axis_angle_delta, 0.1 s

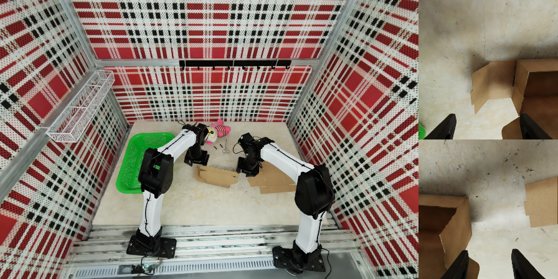R 335 -82 91, 2 17 -99, -14 -98 -17, 44. L 368 148 90, -3 -10 -99, -14 -99 10, 67. Camera -119 70 855, 66 3 -75, 7 -100 2

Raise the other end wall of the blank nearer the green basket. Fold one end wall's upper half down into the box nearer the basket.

left position: 0.1 -0.1 -0.4; rotation: 0.76 -0.37 -0.53 0.5; gripper: 6.7
